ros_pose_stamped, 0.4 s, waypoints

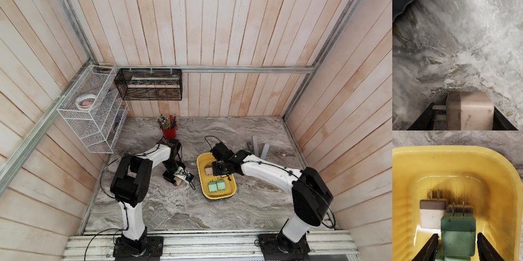R 312 -55 90, 37 14 -92, 19 -98 -7, 49. L 294 154 18, -16 -23 -96, -84 54 1, 62. Camera -83 71 880, 63 -2 -77, -2 -100 0
right_pose: {position: {x: 0.3122, y: -0.0550, z: 0.0898}, orientation: {x: -0.976, y: -0.085, z: -0.192, w: 0.053}}
right_gripper: {position: 0.0492}
left_pose: {position: {x: 0.2941, y: 0.1539, z: 0.0182}, orientation: {x: 0.478, y: -0.867, z: 0.061, w: 0.125}}
left_gripper: {position: 0.0618}

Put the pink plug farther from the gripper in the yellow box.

right_pose: {position: {x: 0.3511, y: -0.0885, z: 0.1521}, orientation: {x: -0.961, y: -0.252, z: -0.102, w: 0.056}}
right_gripper: {position: 0.0885}
left_pose: {position: {x: 0.2925, y: 0.1429, z: 0.1060}, orientation: {x: 0.552, y: -0.822, z: 0.075, w: 0.117}}
left_gripper: {position: 0.0209}
